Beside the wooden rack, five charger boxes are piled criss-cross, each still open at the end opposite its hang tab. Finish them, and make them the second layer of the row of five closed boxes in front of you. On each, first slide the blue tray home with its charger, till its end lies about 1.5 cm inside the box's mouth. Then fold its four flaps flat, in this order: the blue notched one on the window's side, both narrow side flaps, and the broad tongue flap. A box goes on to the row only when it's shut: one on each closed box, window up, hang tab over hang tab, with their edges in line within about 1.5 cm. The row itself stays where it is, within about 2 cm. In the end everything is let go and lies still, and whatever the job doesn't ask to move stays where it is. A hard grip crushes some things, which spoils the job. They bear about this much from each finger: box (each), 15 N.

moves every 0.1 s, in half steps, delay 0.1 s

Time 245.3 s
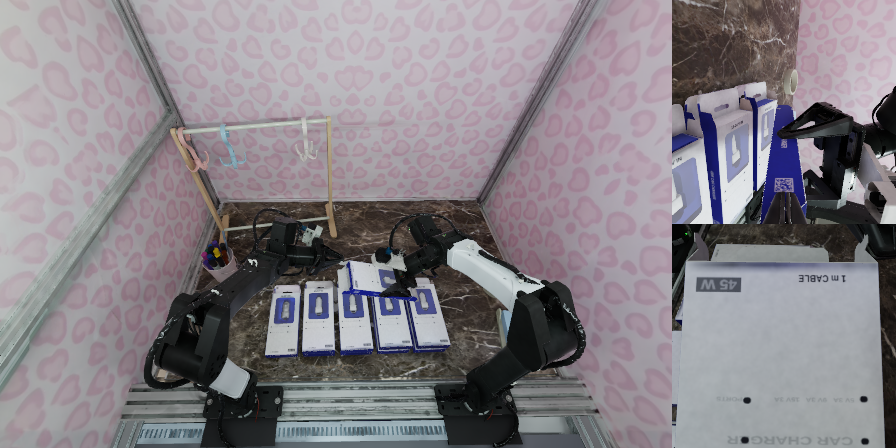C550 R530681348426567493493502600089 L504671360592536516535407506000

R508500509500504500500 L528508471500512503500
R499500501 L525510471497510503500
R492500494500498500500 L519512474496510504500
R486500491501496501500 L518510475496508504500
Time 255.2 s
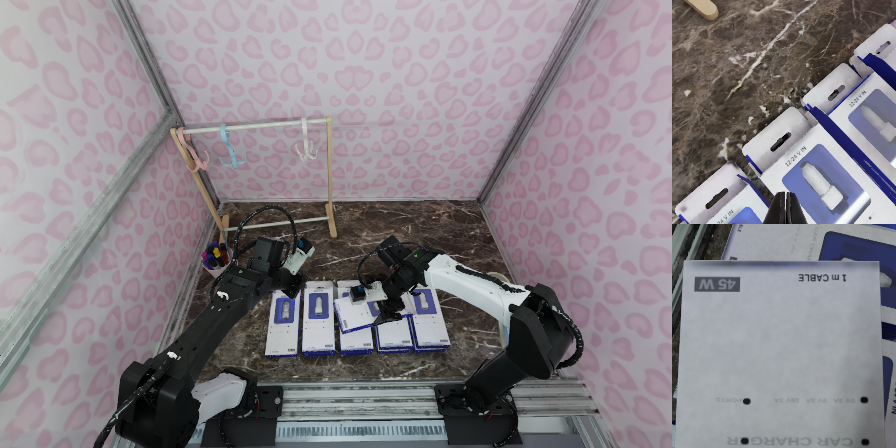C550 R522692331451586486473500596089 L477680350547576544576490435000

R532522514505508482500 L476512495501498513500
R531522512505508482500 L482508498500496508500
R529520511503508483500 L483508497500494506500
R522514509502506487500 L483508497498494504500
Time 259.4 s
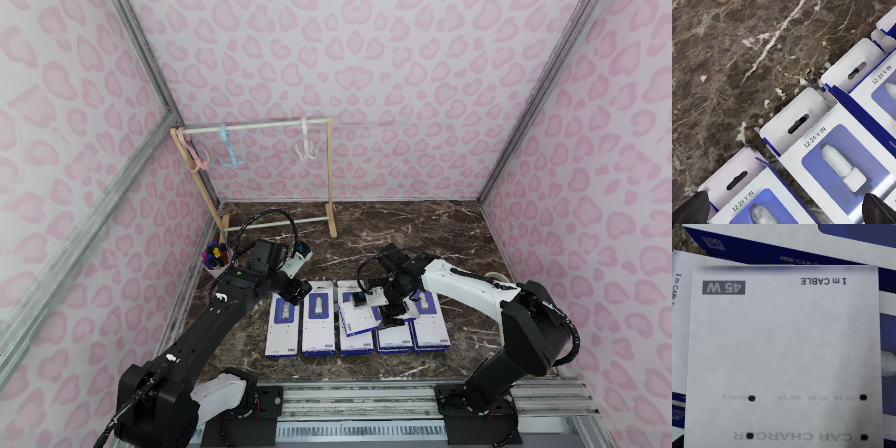C550 R526700332458590489476501597097 L472682349539580545575500434088

R494466503510498507500 L500500500500500500506
R494448503515500510500
R494430503519500515500
R505422511521510516500
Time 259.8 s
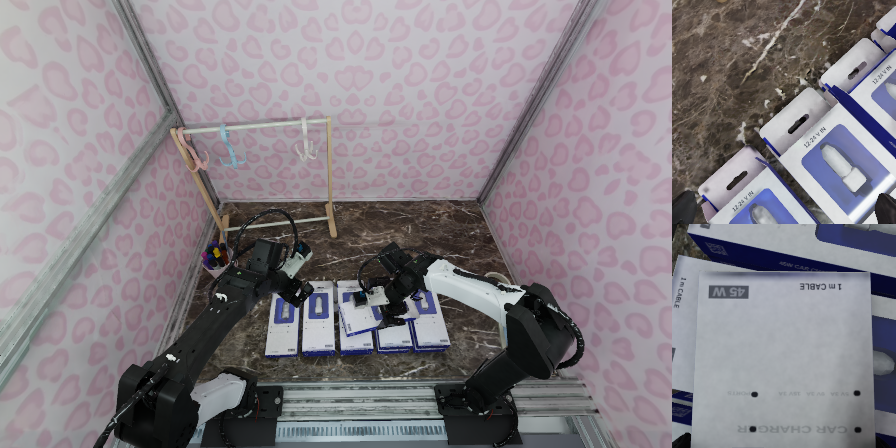C550 R526698332456589491476498597097 L472682349539580545575500434098

R516424520518518513500
R550436544510544507500 L511500500500504500500
R582450566501566501500 L524500502500508500500
R617462582493590498500 L557500502500518503500
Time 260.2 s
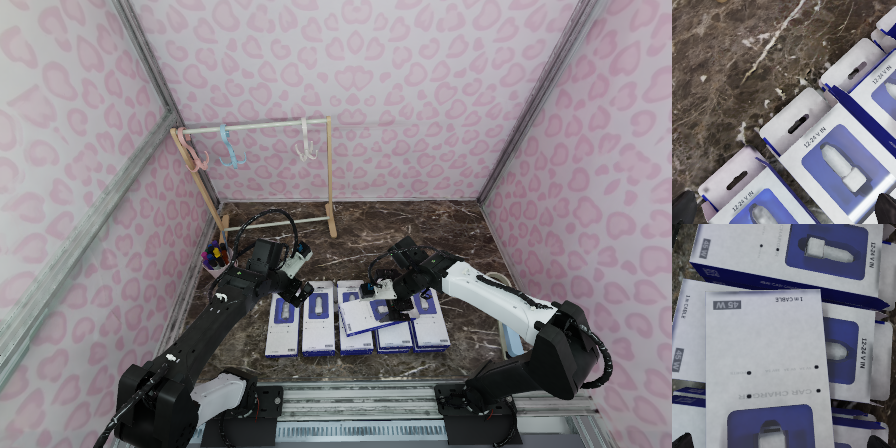C550 R530688335450586502488490599097 L473682349540580544575500434098

R638468587487602495500 L586502504500528503500
R654472578487610495500 L617504499501536504500
R661472568486612497500 L629504496503538506500
R652472547489602497500 L638506485506538506500
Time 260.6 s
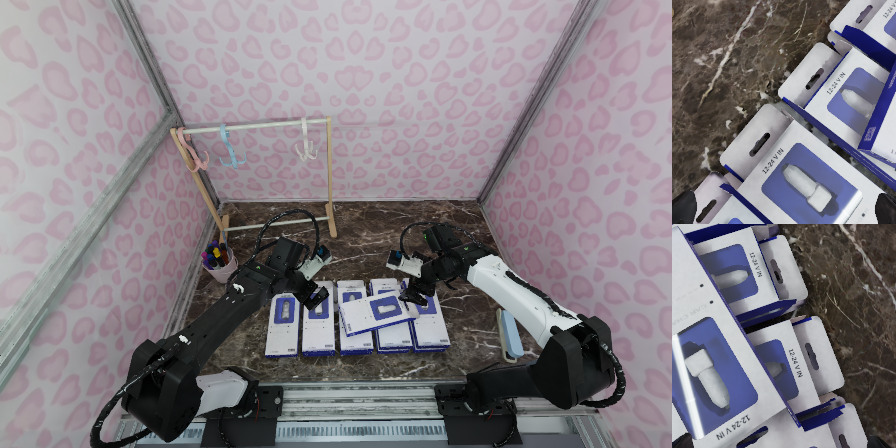C550 R552684348456588520539498592097 L487684347545582534562499422098

R641474535492594497500 L636508481507538504500
R603476521497570497500 L631512470507536504500
R575478512500550497500 L630516462507534504500
R541480508504528496500 L617516458507530504500
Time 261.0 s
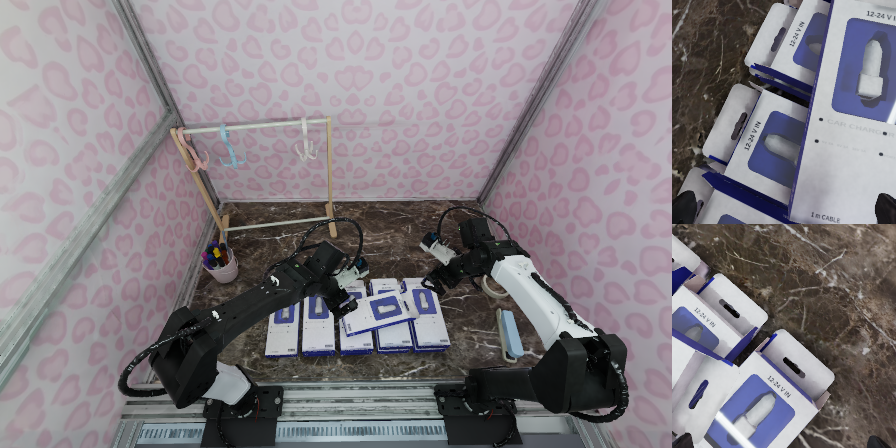C550 R571682353467589530573504568097 L507686341549584524544500410098

R524482508506514494500 L604516456506528503500
R515482507509508495500 L573512472506518500500
R514482509509506495500 L551510484506512500500
R514482509509506495500 L528504501506504500500
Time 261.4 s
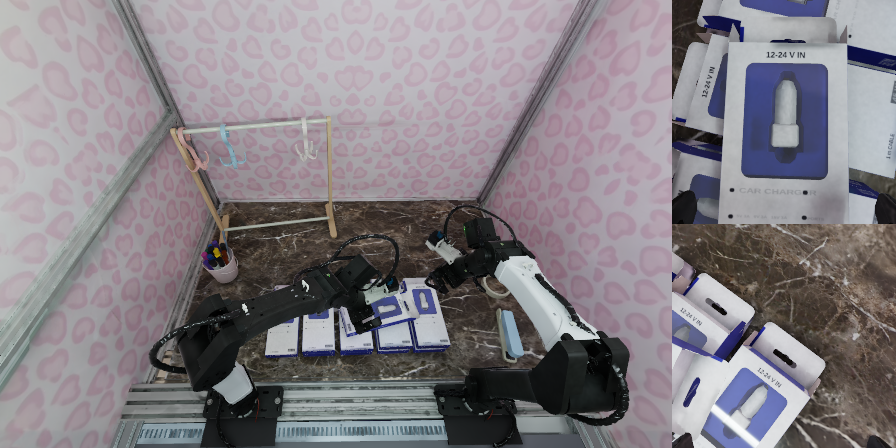C550 R574682353470590532579505561097 L524689331550585515526501403098

R514482509509506495500 L518500508
R511484509507504496500 L512500510
R507490507506502497500 L511500509
R504496504 L511500509
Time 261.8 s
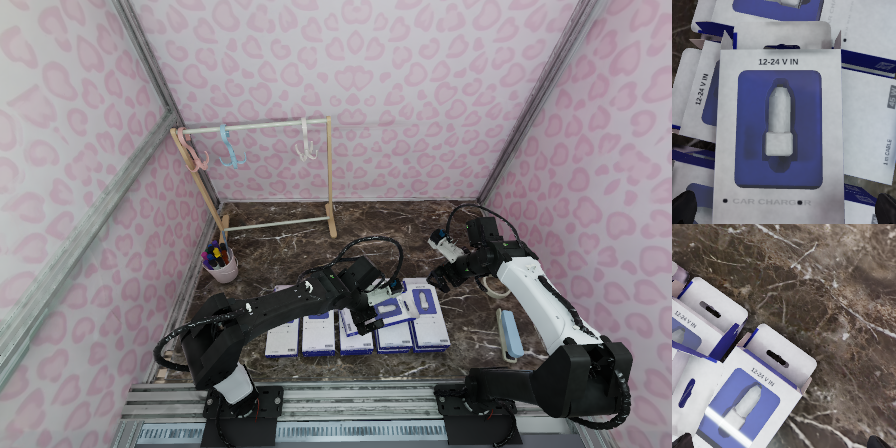C550 R575680354472589535580502559097 L526690330550585514524502403098

L511500509
L510502507
L507502504
L503500503
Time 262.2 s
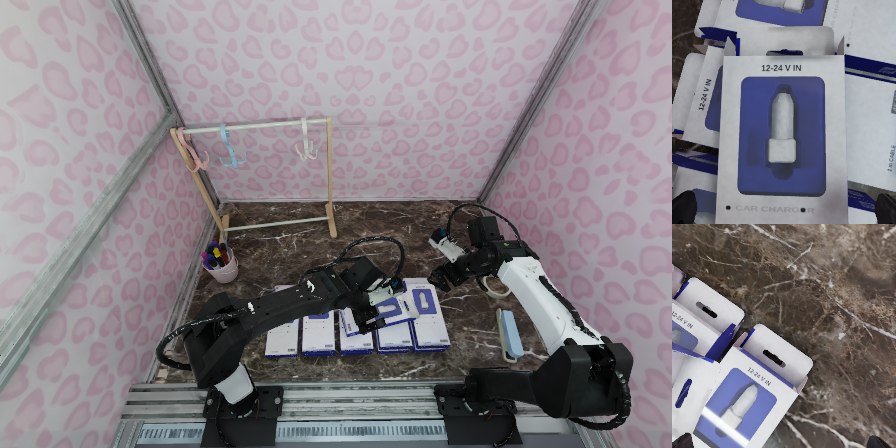C550 R576680354473590535581501559097 L527690331550585516524503403098

hold
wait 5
L499506501
L498510504500500503500
L497514506
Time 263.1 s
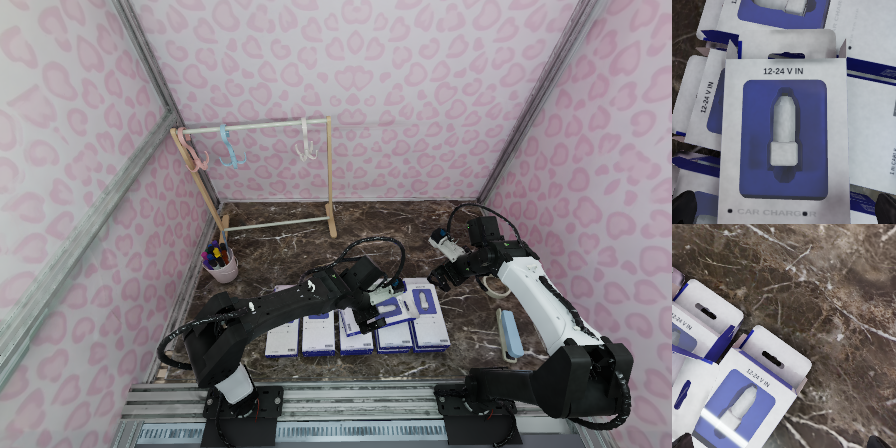C550 R576680354473589536581501559097 L527690331551585516525504403098

L496518507498502504500
L494516506
L494518506498502504500
L496518504497502506500
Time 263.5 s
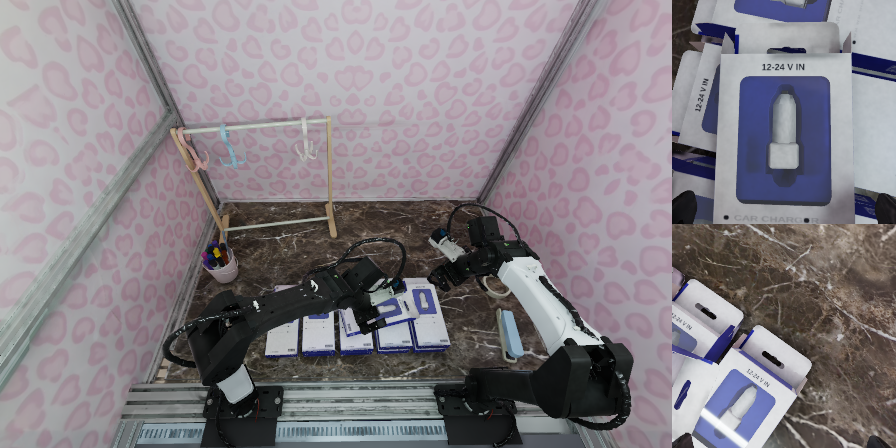C550 R576680354473589536581501559097 L528692332549586515525503403098

L494520503497502506500
L494520503497502506500
L493518501497502506500
L493518501497502506500
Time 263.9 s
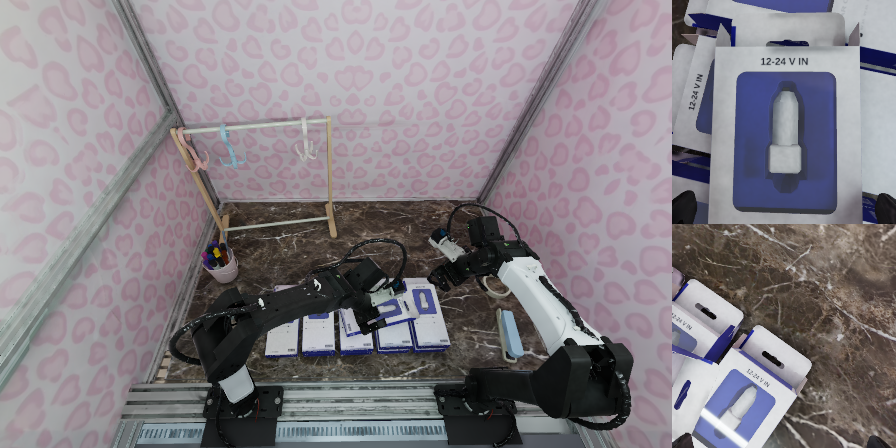C550 R576680354473589536581501559097 L528694332547587514525503403098

L493520501497502506500
L493520501497502506500
L493520501497502506500
L492520500497502506500
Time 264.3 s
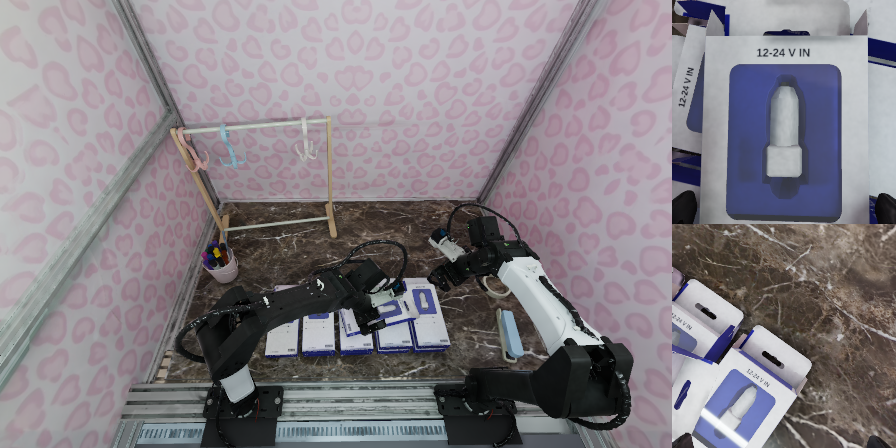C550 R576680354473589536581501559097 L527697332546588513525502403098

L492520500497502506500
L493520498497502506500
L493522498496500507500
L493522498496500507500
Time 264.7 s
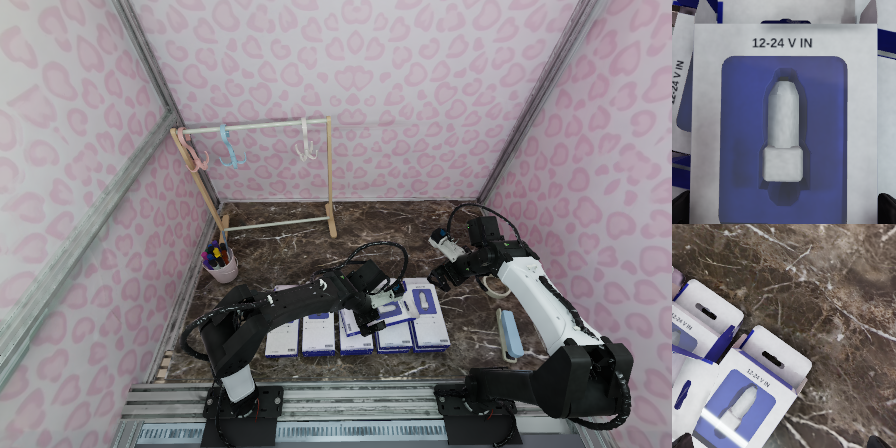C550 R576680354473589536581501559097 L527699332544589512525501403098

L493514498
L494508500
L494504500
L493504498
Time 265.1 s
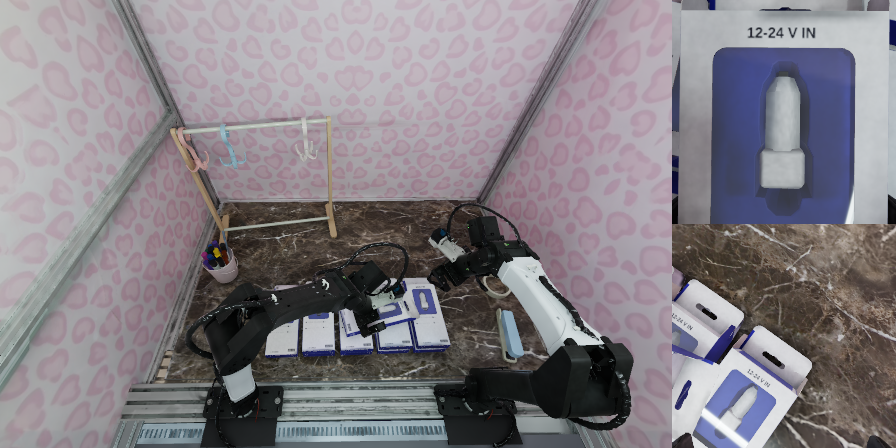C550 R576680354472589536581501559097 L527701332543590511525500403098

L493506498
L493506498
L493506498
L493504498
L493504498
L493504498
L494502500
hold
